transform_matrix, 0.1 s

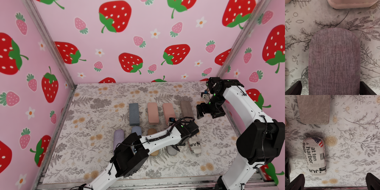R 346 -311 152, -1 0 -100, 0 -100 0, 85. L 270 -117 29, 33 1 -94, -2 -100 -2, 80. Camera -43 74 805, 65 -4 -76, -4 -100 2
right matrix: 1.000 0.003 -0.015 0.346 0.003 -1.000 0.001 -0.311 -0.015 -0.001 -1.000 0.152; gripper: 0.085
left matrix: 0.945 -0.021 0.327 0.270 -0.027 -1.000 0.011 -0.117 0.327 -0.019 -0.945 0.029; gripper: 0.080

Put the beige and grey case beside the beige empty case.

right matrix: 1.000 0.003 -0.015 0.346 0.003 -1.000 0.000 -0.311 -0.015 -0.001 -1.000 0.152; gripper: 0.086
left matrix: 0.945 -0.022 0.327 0.269 -0.026 -1.000 0.007 -0.118 0.326 -0.015 -0.945 0.030; gripper: 0.081
